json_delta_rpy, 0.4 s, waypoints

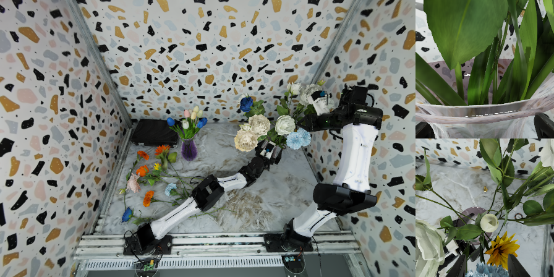R 376 -363 378, 65 24 -72, 25 -96 -10, 40. L 425 -308 159, 75 -62 23, -63 -77 0, 93. Camera -130 61 881, 64 -2 -76, -2 -100 1

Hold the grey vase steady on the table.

{"right": {"position": {"x": 0.0, "y": 0.0, "z": 0.4}, "rotation": {"roll": -0.1, "pitch": 0.0, "yaw": -0.1}}, "left": {"position": {"x": 3.4, "y": 1.1, "z": -8.5}, "rotation": {"roll": 1.0, "pitch": 0.0, "yaw": -0.1}, "grip": 1.00}}
